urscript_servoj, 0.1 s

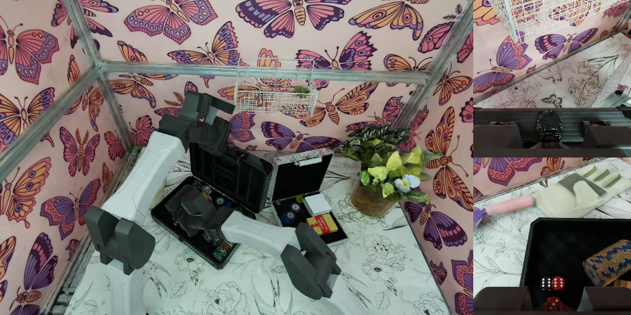R joints 58 140 114 -12 -3 -1, 332 235 41, 38 68 -62, 87 -50 -2, 12. L joints -19 113 126 -53 12 9, 472 117 281, 64 -43 -63, -55 -83 1, 19. Camera -82 47 822, 69 3 -72, 5 -100 2
servoj([1.0056, 2.4489, 1.9827, -0.2051, -0.0450, -0.0097]) # right
rq_move(212) # right
servoj([-0.3253, 1.9775, 2.2034, -0.9271, 0.2084, 0.1621]) # left
rq_move(190) # left

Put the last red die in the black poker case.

servoj([1.0030, 2.4787, 2.0144, -0.1580, -0.0401, -0.0206]) # right
rq_move(233) # right
rq_move(255) # left
